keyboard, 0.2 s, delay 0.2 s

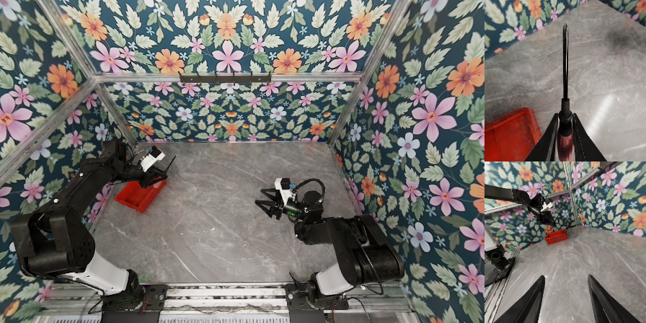R 72 641 348, -92 4 40, 39 28 88, 58. L -323 629 440, 58 71 40, 65 -11 -75, 20. Camera 804, 0 77 63, 100 0 0

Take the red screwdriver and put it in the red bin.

L> a47 f15 w12 k5 j10 x20
